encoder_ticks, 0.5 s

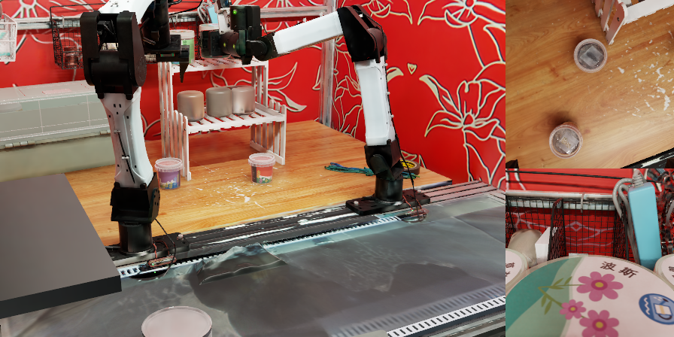R joints 37 102 82 18 34 -1, 489 -62 343, 100 3 -2, 3 -100 2, 81. L joints -34 78 101 -89 -6 -13, 227 174 303, 39 -14 -91, -34 -94 0, 90. Camera -1078 549 550, 86 -40 -33, -42 -91 0
2471,3203,2985,2254,2438,2039,81,1660,2931,3193,1031,1978,1903,90

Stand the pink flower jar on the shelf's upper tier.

2471,3202,2975,2267,2436,2039,70,1660,2931,3193,1031,1978,1903,91
